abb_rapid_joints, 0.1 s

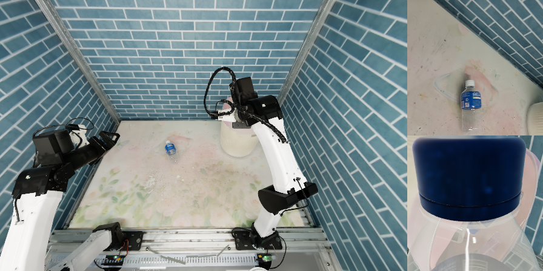R joints 21 103 135 -81 22 -75, 406 -220 371, 69 -13 -71, 72 1 70, 55. L joints 9 57 71 -47 17 -36, 298 306 326, 84 -15 -52, 25 -74 62, 94. Camera -55 -60 797, 64 -1 -77, -1 -100 1
T_ROB_R: MoveAbsJ [20.6,103.1,134.8,-81.0,22.3,-74.8], vmax, fine, tool0;
T_ROB_R: g_MoveTo 54.5;
T_ROB_L: MoveAbsJ [9.3,56.7,71.2,-47.3,16.8,-36.2], vmax, fine, tool0;
T_ROB_L: g_MoveTo 94.0;

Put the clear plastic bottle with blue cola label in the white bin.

T_ROB_R: MoveAbsJ [15.0,105.1,137.3,-72.3,18.7,-86.0], vmax, fine, tool0;
T_ROB_R: g_MoveTo 35.0;
T_ROB_L: g_MoveTo 94.2;
